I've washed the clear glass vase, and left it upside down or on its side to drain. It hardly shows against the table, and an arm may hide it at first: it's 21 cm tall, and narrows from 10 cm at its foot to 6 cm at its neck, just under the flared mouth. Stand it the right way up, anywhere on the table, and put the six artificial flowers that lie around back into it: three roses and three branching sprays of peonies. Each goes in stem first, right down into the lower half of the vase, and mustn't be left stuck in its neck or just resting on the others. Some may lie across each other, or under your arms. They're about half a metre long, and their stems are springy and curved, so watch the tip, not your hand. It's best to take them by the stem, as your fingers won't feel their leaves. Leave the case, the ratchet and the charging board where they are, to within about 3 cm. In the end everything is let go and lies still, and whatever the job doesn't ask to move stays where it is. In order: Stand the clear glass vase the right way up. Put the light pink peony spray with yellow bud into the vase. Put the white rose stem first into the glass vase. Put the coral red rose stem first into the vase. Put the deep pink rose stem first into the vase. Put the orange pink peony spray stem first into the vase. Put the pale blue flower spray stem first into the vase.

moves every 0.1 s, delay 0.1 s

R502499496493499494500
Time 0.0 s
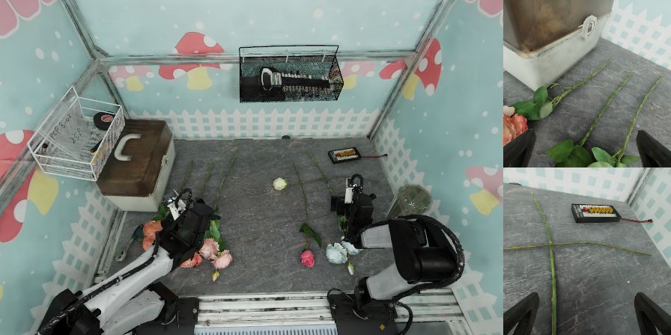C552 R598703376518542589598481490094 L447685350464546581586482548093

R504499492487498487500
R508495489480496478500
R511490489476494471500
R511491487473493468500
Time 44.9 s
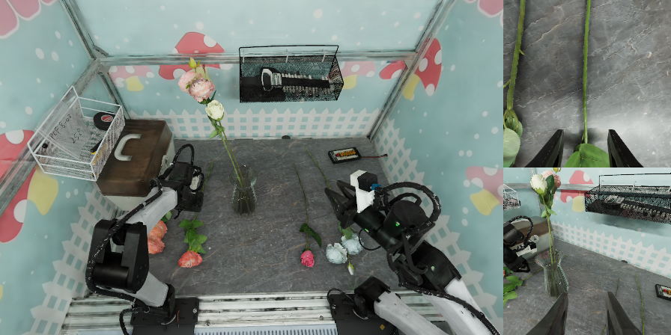C552 R556633337448515584585500553036 L451704363504594535599500489039

R498504498 L497496504
R499501499 L497497503
L497498501
L498501499
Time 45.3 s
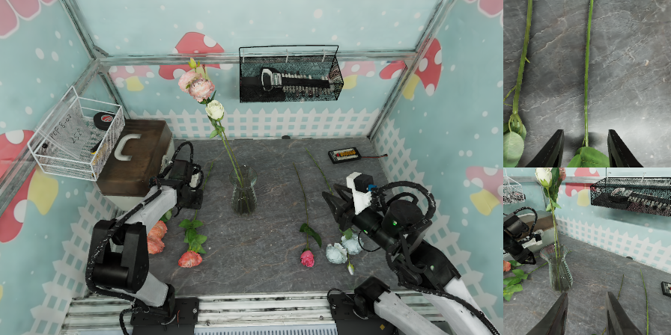C552 R555635336445518581583500556036 L451702365504593537599500490039

L499504496
R501498500 L499504496
R501497500 L500503497
R501498500 L500502498
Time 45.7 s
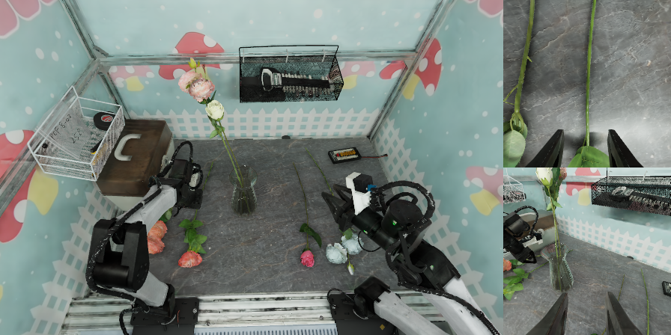C552 R555636336445518581583500556036 L450702365503593536600500491039

R501497500
R501497500
R501497500
R501497500 L501512506501500500495
R501498500 L502523512502500500495
R501498500 L503531515
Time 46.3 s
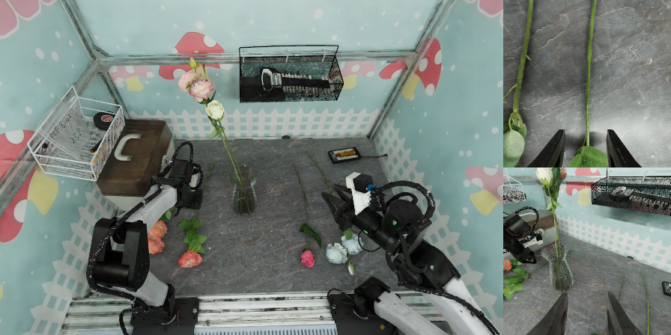C552 R555636336445518581583500556036 L450704365503593535600500491036

L503534515
L503529513503500499500
L503524512504501499500
L503521509503501499495
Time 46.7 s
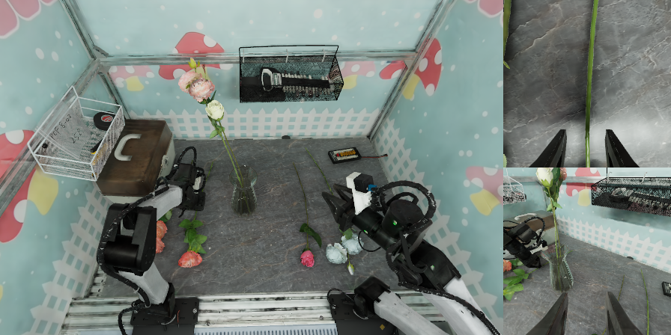C552 R555635336445518581583500556036 L451714368503594534600500491034

L502520506501501500495
L502514503501501500477
L501508501501501500480
L501503500501501499479
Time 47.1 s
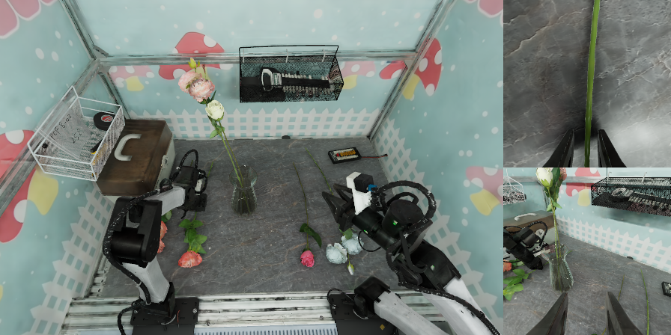C552 R555635336445518581583500556036 L451719370503594535600500491015

L501503499501501500489
L501504498
L501504498
L501489493499501500500
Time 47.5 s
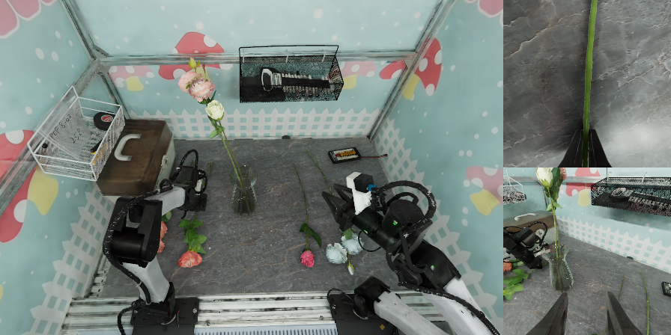C552 R555635336445518581583500556036 L451720371503593535600500491004

L500475488496501500496
L494449481495505506496
L488426478494509512496
L481409479498515519496
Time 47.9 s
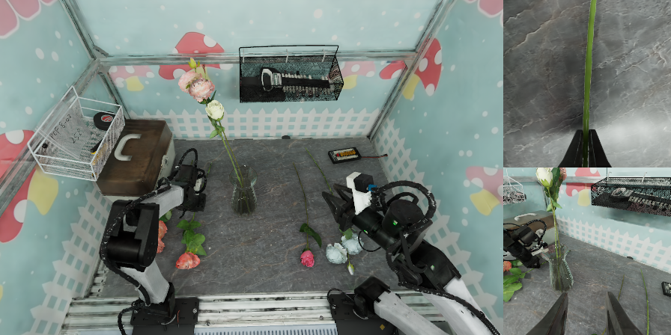C552 R555635336445518581583500556036 L450713368501595532599502489004

L475406475499520525496
L471415463497523530496
L470422457495525533496
L469425452495525535496
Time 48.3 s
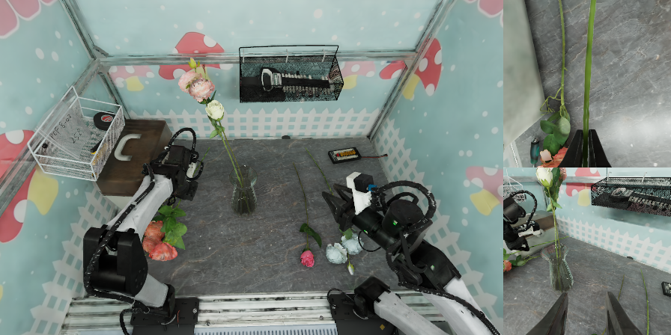C552 R555635336445518581583500556036 L444684365487592538594524474004

L468425451496525536496
L470426451497525536496
L472427452497525536496
L476430456498525536496
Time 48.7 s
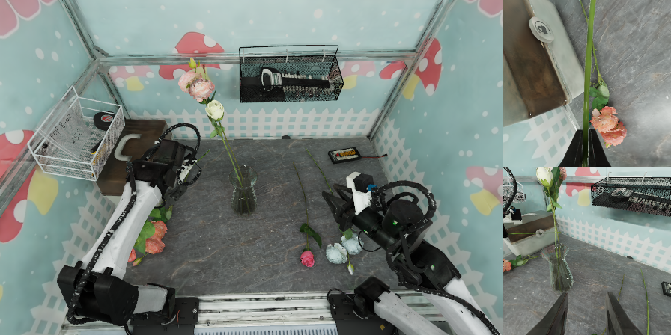C552 R555635336445518581583500556036 L437662353469585543573551454004

L479433459498524536496
L484435465499524535496
L487436470500524535496
L493437478501524535496
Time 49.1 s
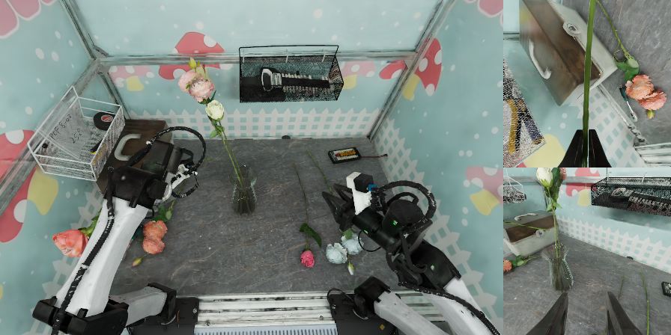C552 R555635336445518581583500556036 L434642343457572555540569440004

L497437482502524534496
L505438490502524533496
L511439496503524533496
L522443505502525533496
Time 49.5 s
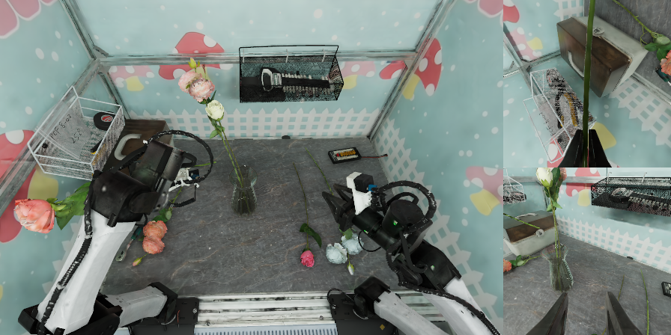C552 R555635336445518581583500556036 L437623340455556570500578438004

L530447510501525533496
L540451515501524534496
L546454517500523534496
L553461519500521535496
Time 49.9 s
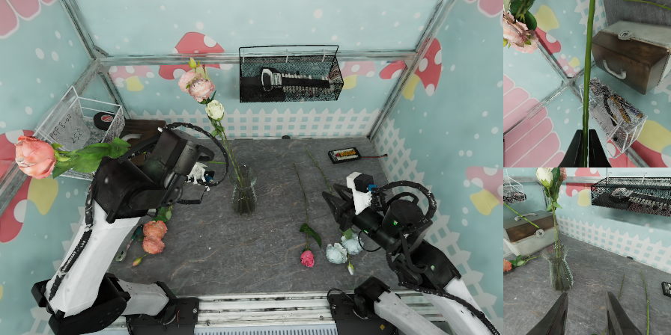C552 R555635336445518581583500556036 L451607345464543583460573445004

L556466521500520535496
L551480518499516530496
L545488516500512524496
L525492508501507515496
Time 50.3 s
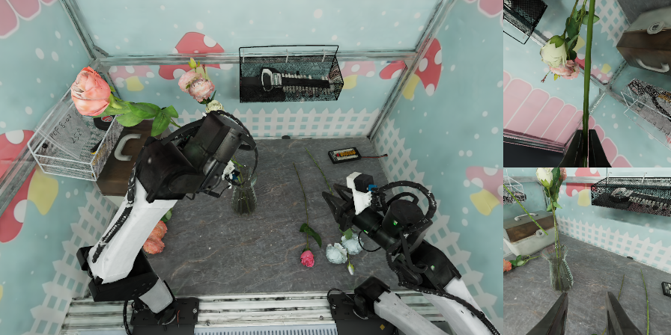C552 R555635336445518581583500556036 L471601354471535589429554456004

L508491502502503508496
L497488497503500502496
L494488496504499500496
L495490496504499500496
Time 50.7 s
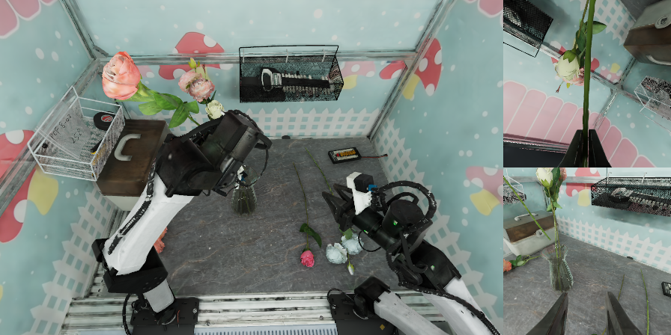C552 R555635336445518581583500556036 L476601356472533590422547459004

L496493497
L496493497
L495492496
L496494496
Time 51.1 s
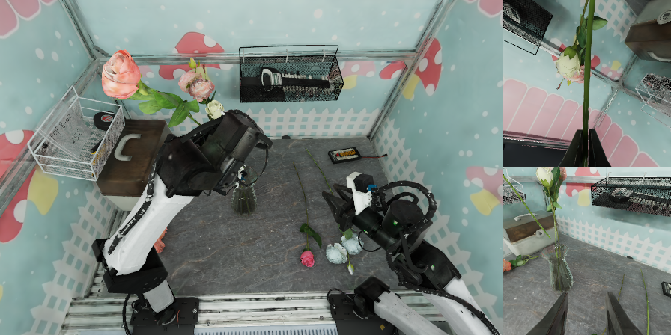C552 R555635336445518581583500556036 L476600356471531590421546459004

L498496498
L500499499
hold
hold
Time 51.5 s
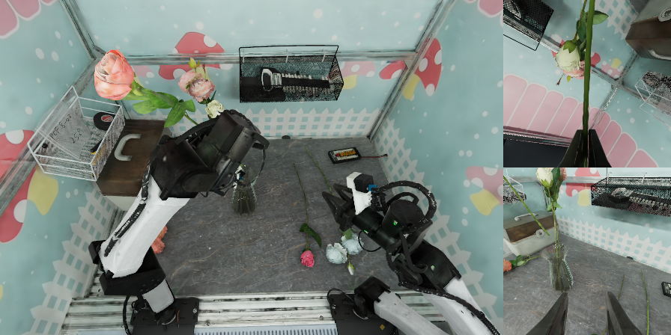C552 R555635336445518581583500556036 L475598355471530591422547459004

L508512507496500502496
L515524513493501505496
L521536519490500508496
L526546523487500510496
L526551526486500510496
L522553525486499509496
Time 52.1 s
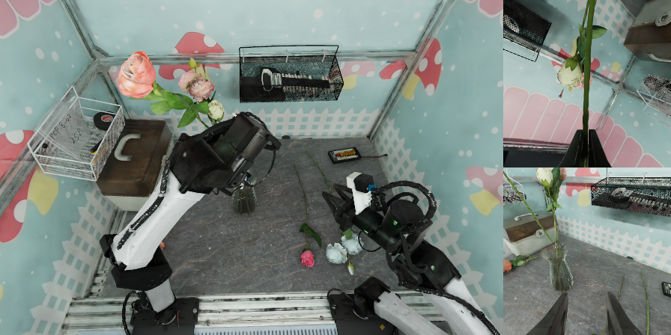C552 R555635336445518581583500556036 L481605359469534589419539457004

L519553523486499508496
L519552522487499506496
L521556523487499506496
L521561523486499506496
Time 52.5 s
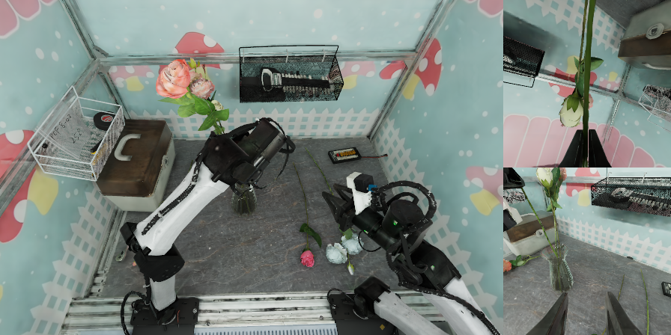C552 R555635336445518581583500556036 L486618366465540584416527452004

L521566522485498506496
L519569520484498506496
L516571516483498507496
L513573512482498508496
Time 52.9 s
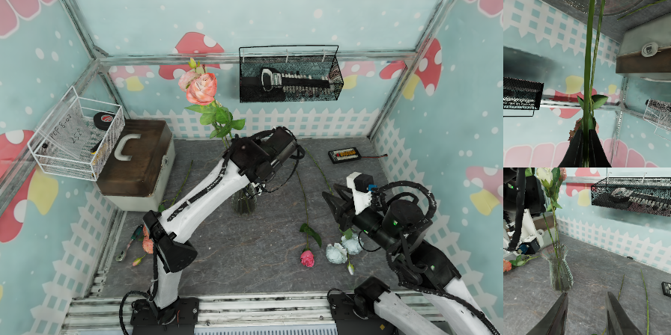C552 R555635336445518581583500556036 L492635372461548579415515449004

L509568508483498508496
L506563505484498508496
L502545502488499506496
L499529501491499504496
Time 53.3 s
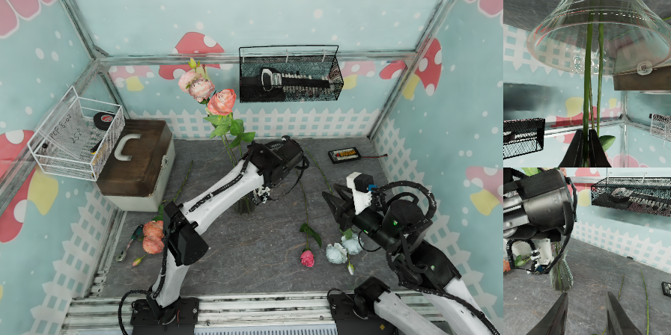C552 R555635336445518581583500556036 L496652374456554572415502447004

L496518500493499503496
L496515500494499502496
L496515500494499503496
L496515500494499503496
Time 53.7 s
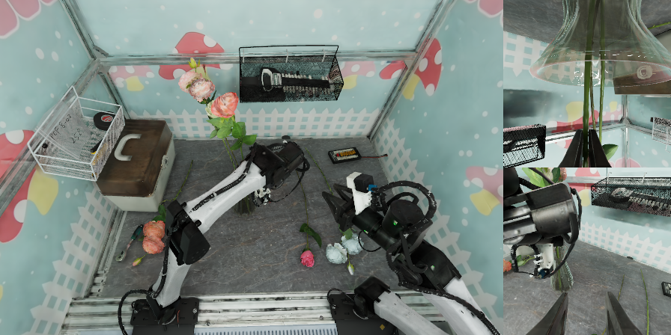C552 R555635336445518581583500556036 L497654375456555571415501447004

L496514500495499503496
L497512499496499503496
L497507497497500502496
L498504497498500502496
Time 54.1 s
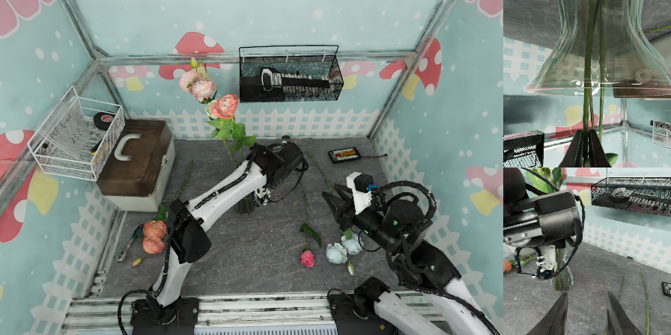C552 R555635336445518581583500556036 L496657375455557569416499446004

L498502497
L499499498
hold
hold
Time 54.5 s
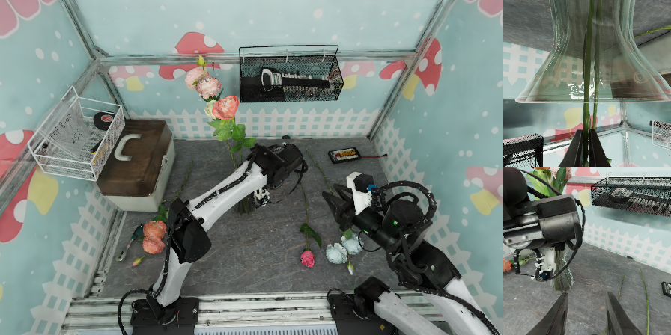C552 R555635336445518581583500556036 L496658375454557568416497446004

hold
L501498500
L501498500
L501498501
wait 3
L501498500500500500540
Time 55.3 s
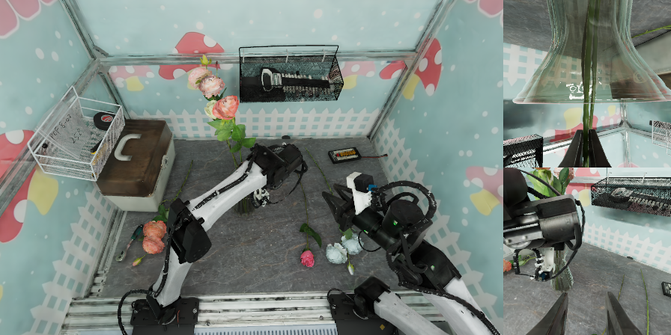C552 R555635336445518581583500556036 L496658374454557568416496446004

L501498500500500500540
L508494487503502501527
L515491474505503502500
L520491465507501491500
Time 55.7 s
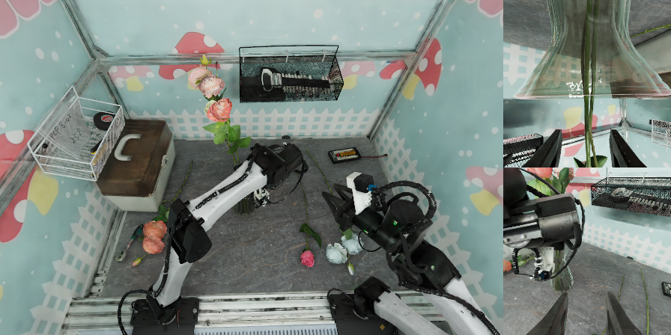C552 R555635336445518581583500556036 L497658373454557568416496447043

L520490462508498479500
L503488471508492469500
L491484479508488462500
L483483484507486458500
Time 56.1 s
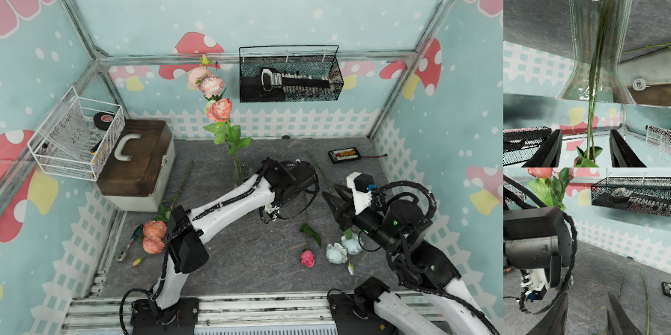C552 R555635336445518581583500556036 L503658362462559571415509447043

L483486486506486457500
L485489487505485456500
L488490487505485456500
L489489487504485456500
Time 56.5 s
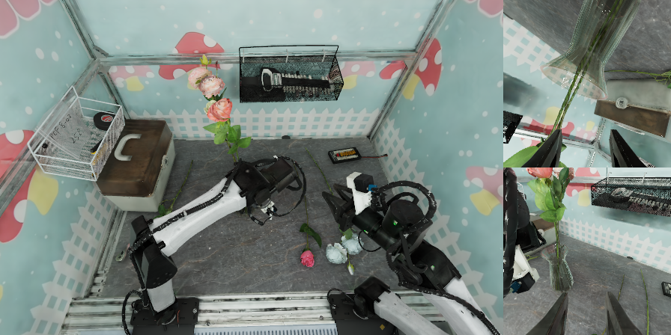C552 R555635336445518581583500556036 L494654357474567570432539438043

L489488486504485456500
L489487486504485456500
L490487486504486455500
L490487487504486455500
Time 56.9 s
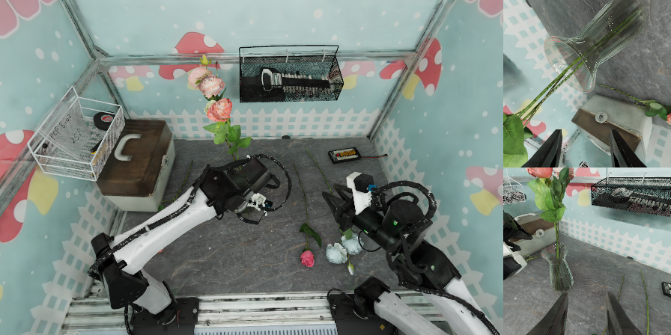C552 R555635336445518581583500556036 L488652351489571569460561431043

L490487488505486455500
L491486489505486455500
L492486489505486455500
R501514508493504499500 L492484489505487455495
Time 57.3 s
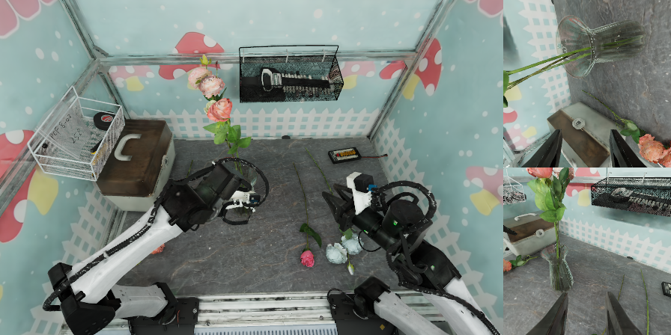C552 R555635336445518581583500556036 L480651346504570571495571430043

R503528516486508497500 L493484489506487455495
R505547525476513495500 L492483489506487455500
R507561531469517493500 L492483489506487455500
R509566531466519493500 L491482490506488455500
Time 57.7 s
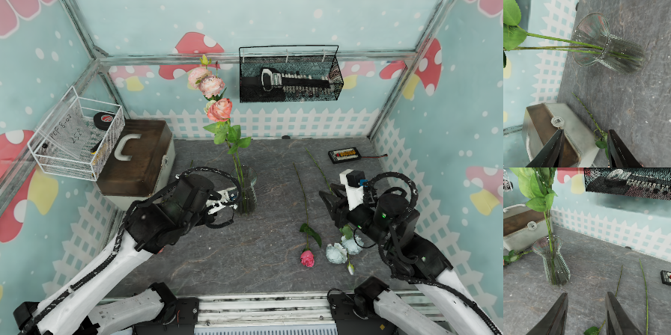C552 R555643341451530582586504551036 L473650340517563575532569435038

R510563529467520493500 L491482490506488455500
R510561526469520493500 L492481490507489455500
R510560525469520493500 L492481489507489455500
R511560523470520493500 L491480489507489455500
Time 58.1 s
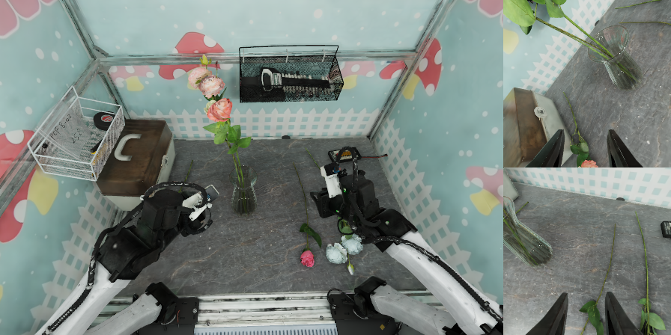C552 R555664352470562572594508533036 L466648335527551581565553445038

R511561523470521493500 L490479489508489455500
R510564523471521493500 L490481490508490456500
R509566523471520492500 L490481489508490457500
R509564520476517493500 L489481490509491463500
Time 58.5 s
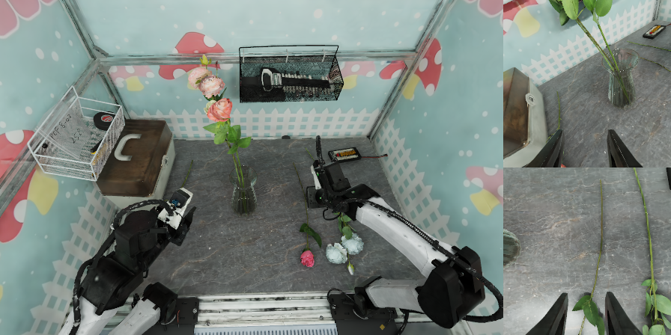C552 R557684361488584553599506512036 L460647331530536588588526459038

R508560517480513493500 L490482491510492468500
R507538507488509495500 L495484495509495478500
R505518503494506497500 L500485499508499485500
R503502500498504499500 L503484501507501491500
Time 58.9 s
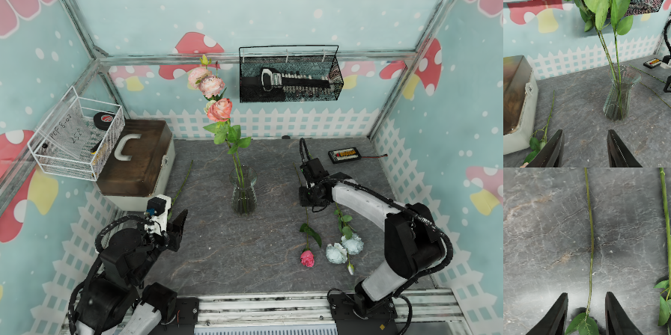C552 R558702367499593536600501501036 L456646327528525592595505469038

R503499500499503499500 L504485502507501493500
R503500499499502499500 L505486501507502494500
R504501498498502498500 L504486501507502495500
R504502498498502498500 L503487501507501496500
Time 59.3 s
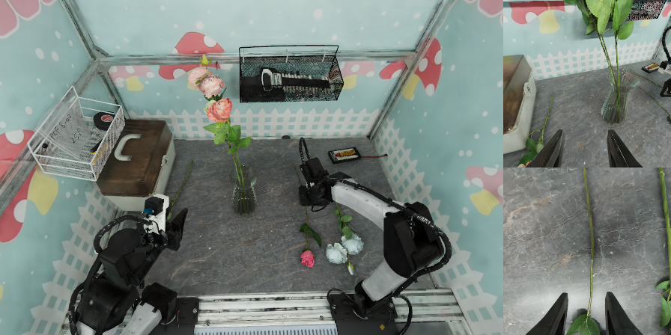C552 R558702367499593537600501499036 L456646328529524593595501470038

R503502498 L502489500506501497500
R503504497 L501492500504501498500
R502505496 L500496500
R502504497
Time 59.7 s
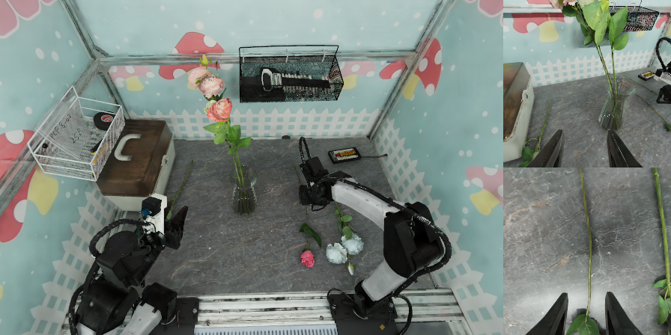C552 R558701367501593537600500498036 L457643328531518594595500469038

R501503498
hold
hold
hold
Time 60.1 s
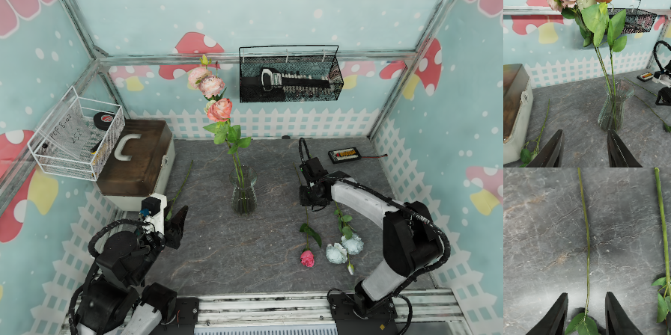C552 R559702367502593535600499498036 L457642328531517593595500468038

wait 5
R499512500
R499524499501499501500
R499533498
R499536497
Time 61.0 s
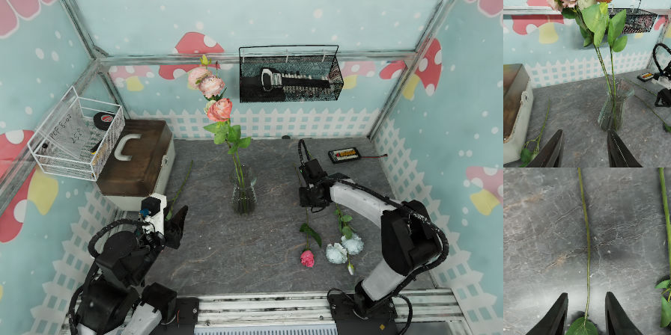C552 R559706366502594535600499498036 L457642328531517594595500469038

R498528501501499502500
R497522502502498503500
R497516503502498503495
R497515502501498502495
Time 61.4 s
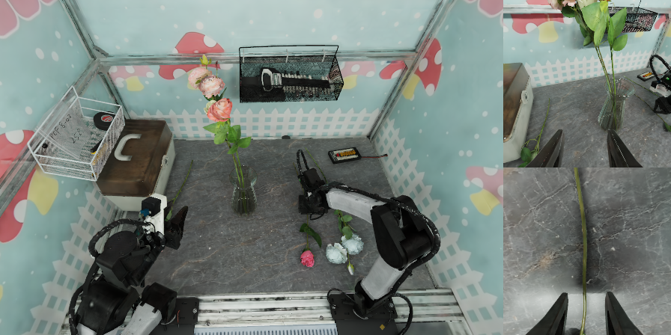C552 R560715365502594534600498498035 L457643328531517593595500469038

R497514502
R497513500499498501500
R498511499
R498508499
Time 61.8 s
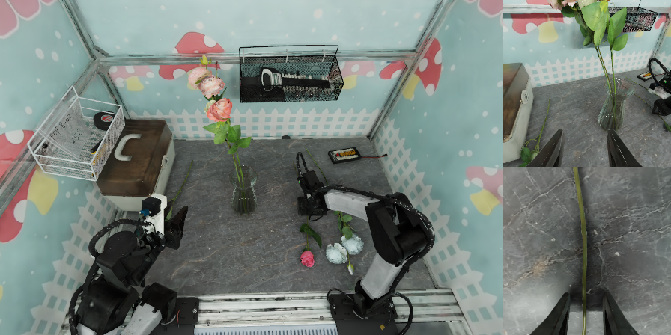C552 R560719366502594534600498498032 L457643328531518593595500469038

R498506498
R498506497
R498507496
R498507496
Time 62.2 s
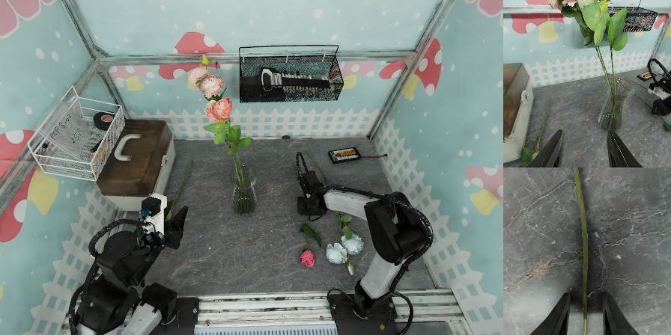C552 R560719366502594535600499498032 L457643328531518593595500469038

R498507496
R499507495
R499507495498499501482
R499507495498499501482
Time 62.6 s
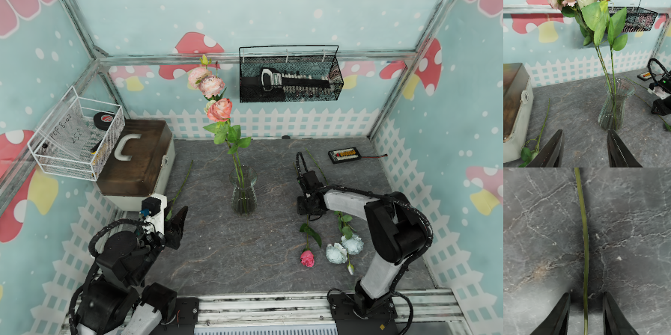C552 R559719367501594535600499498028 L457643328531518593595500469038

R501507494498499500476
R502507493497499499485
R503507492497500499500
R503508492497500499500
